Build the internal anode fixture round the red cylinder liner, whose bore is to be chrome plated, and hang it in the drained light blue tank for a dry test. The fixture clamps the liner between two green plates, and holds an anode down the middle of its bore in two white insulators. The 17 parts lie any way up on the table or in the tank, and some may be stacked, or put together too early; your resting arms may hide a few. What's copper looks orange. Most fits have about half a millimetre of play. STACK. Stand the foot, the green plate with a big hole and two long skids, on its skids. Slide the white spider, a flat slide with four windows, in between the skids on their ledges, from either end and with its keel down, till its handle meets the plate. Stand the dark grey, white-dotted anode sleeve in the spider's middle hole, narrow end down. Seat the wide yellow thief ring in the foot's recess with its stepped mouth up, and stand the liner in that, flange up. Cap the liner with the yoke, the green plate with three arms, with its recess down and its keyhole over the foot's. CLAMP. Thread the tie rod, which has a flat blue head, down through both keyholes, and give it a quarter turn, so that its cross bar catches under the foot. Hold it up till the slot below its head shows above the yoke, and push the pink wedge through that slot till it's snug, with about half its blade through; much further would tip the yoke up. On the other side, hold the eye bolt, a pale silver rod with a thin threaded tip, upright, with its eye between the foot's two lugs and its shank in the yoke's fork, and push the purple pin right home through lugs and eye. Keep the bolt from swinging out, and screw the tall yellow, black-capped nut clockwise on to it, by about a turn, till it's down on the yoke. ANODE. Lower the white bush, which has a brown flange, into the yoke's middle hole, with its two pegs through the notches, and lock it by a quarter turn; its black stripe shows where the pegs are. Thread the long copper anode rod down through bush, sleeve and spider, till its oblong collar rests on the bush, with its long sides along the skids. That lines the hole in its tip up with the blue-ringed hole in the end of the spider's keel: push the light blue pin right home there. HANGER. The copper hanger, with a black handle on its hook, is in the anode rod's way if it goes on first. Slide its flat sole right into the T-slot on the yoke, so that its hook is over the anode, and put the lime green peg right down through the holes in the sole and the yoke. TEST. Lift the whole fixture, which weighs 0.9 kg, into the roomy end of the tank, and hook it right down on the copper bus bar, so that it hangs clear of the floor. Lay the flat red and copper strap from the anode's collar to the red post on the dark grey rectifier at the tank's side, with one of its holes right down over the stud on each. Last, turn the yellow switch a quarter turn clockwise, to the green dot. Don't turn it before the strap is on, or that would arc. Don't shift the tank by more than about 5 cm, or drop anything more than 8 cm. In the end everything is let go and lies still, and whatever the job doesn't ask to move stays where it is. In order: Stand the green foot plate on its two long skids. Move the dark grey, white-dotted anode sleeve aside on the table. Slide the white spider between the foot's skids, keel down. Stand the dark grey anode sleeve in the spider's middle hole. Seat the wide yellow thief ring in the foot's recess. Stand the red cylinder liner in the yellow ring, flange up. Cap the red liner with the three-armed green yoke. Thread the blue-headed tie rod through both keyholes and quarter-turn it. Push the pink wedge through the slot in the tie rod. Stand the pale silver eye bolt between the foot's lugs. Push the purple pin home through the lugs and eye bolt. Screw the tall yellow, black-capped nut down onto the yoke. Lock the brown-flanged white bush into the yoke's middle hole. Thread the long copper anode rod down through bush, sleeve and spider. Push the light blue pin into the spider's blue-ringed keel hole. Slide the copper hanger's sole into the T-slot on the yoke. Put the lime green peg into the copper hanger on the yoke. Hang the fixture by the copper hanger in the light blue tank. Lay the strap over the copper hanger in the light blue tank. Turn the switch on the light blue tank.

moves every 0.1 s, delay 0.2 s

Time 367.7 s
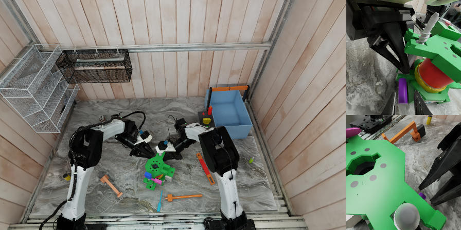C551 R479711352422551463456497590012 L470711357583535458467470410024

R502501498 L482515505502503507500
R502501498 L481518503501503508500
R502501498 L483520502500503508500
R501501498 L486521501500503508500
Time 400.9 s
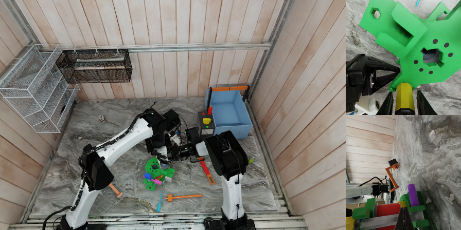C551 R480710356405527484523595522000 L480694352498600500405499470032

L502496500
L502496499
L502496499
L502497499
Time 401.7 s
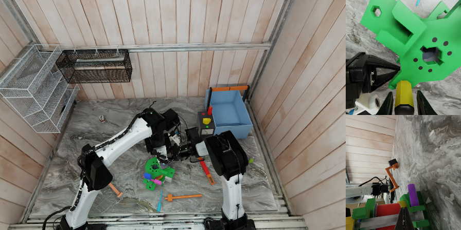C551 R480710356405527484523595522000 L479693352499600501406500467032

L501500499499428499500
L501500499499423499500
L501500499499420499500
L501500499499419499500
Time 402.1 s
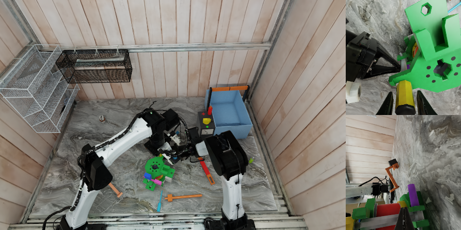C551 R480710356405527484523595522000 L479693352499600501437500422032

L501500499498419499500
L501500499498419499500
L501500499499419499500
L501500500499418499500
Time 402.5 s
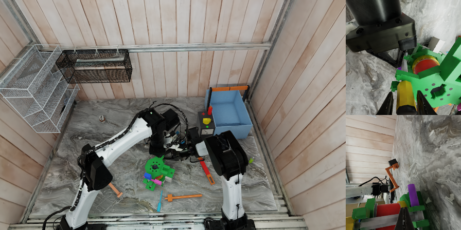C551 R480710356405527484523595522000 L480693352499600500510500400032

L501500501499418500500
L501500501499418500500
L501500501499418500500
L501500502500418500500
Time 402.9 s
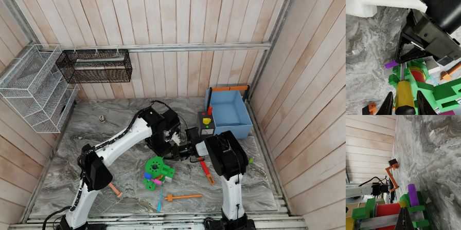C551 R480710356405527484523595522000 L480693351499600499577500436032

L501500502500418500500
L501500502500419500500
L500500502500419500500
L500500502500419500500
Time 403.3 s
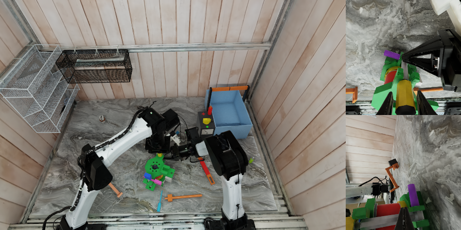C551 R480710356405527484523595522000 L481693351500600498600500510032

L500500502500418500500
L500500502500441501500
L499500501500463501500
L499500501500481501500
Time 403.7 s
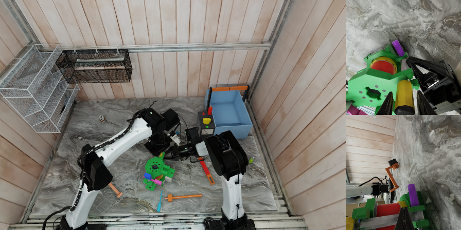C551 R480710356405527484523595522000 L481693352501600499565500576032

L499500501501491501500
L499500501501495501500
hold
hold
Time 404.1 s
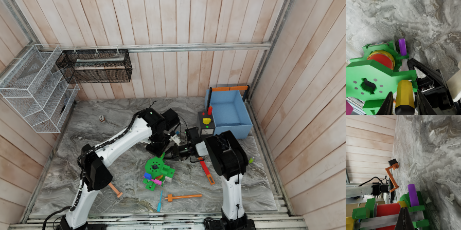C551 R480710356405527484523595522000 L481693352501600499546500589032

hold
hold
L499501500500501501468
L499501501500501501468
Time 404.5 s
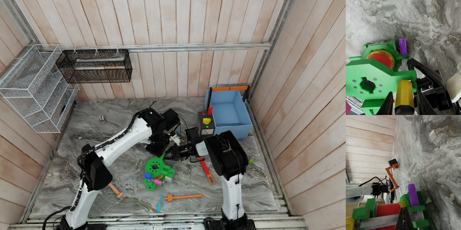C551 R480710356405527484523595522000 L481693352502600499544500590032

L499500501501501501481
L500500501501501501480
L500500501501501501480
hold
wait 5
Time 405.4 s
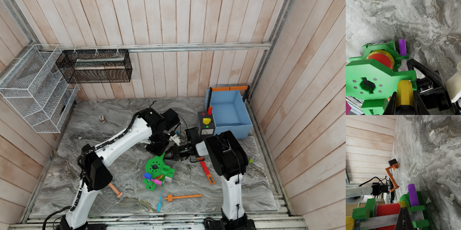C551 R480710356405527484523595522000 L481693352501600499544500590021

hold
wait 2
L500502501500520500490
L500502501500539500490
L500502500500554500490
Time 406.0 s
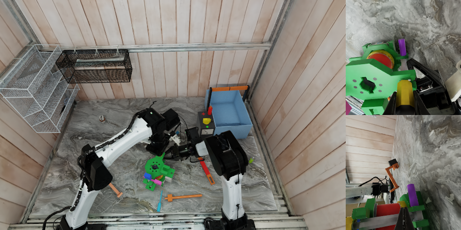C551 R480710356405527484523595522000 L481692352501600500546500589021

L500502500500562501490
L500502500500566501490
L500502500500568501490
L500503500500559500490
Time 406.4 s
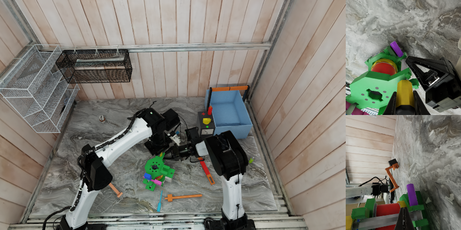C551 R480711356405527484523595522000 L481692351500600500582500557021

L501503500500550500490
L501503500500542500490
L501503500500538500490
L502504501500536500490
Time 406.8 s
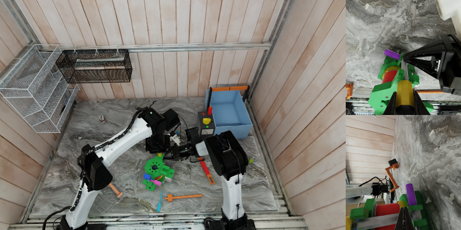C551 R480711356405527484523595522000 L480692351499600499600501505021

L502504501500535499490
L502504501500534499490
L502504501500534499490
L502504500500534499490
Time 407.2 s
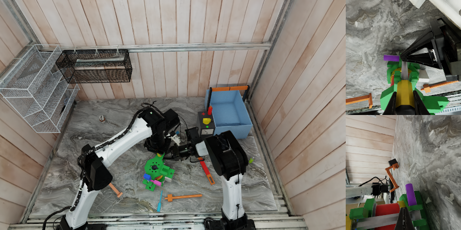C551 R480711356405527484523595522000 L480692351498600499596501471021

L503504500500534499490
L503504500500534499490
L503504500500534499490
L503504500500534499490
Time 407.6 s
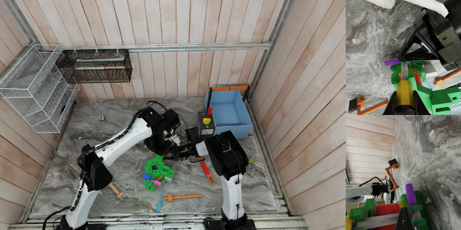C551 R480711356405527484523595522000 L480692351498600500581502442021

L503504500500534499490
L503503500499534499490
L504503500499534499490
L504503499499534498490
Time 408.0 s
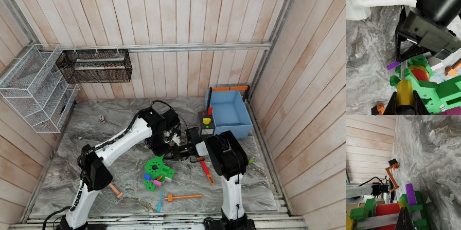C551 R480711356405527484523595522000 L479692351497600500559502419021

L504503499499534498490
L504503499499534498490
L504504499499534498490
L504504499499534498490
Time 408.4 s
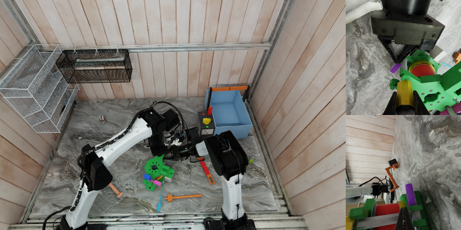C551 R480711356405527484523595522000 L479692351497600501530501404021

L504504499499534498490
L504504498499534498490
L504503498499534498490
L504503498499534498490
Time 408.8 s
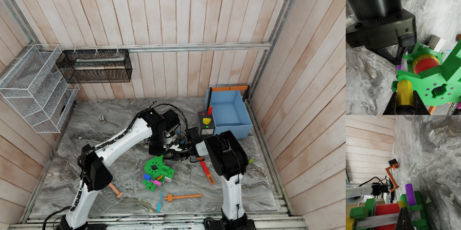C551 R480711356405527484523595522000 L479693351497600501498501400021

L504502497499534498490
L504502497498534498490
L504502496498534498490
L504502496498534498490
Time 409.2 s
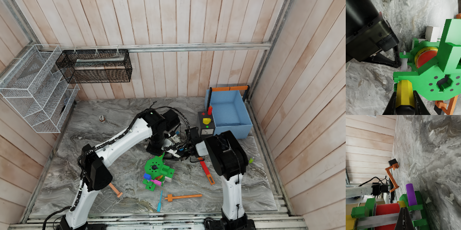C551 R480711356405527484523595522000 L479693352497600502466501406021

L504502496498534498490
L504502495498535498490
L503502495498535498490
L503502495498534499490
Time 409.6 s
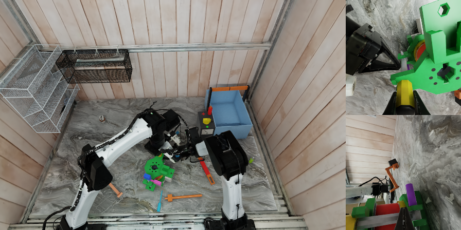C551 R480711356405527484523595522000 L479693353497600503438500422021

L502501494498534499490
L502501494497534499490
L500500500500500500490
L500500500500500500490
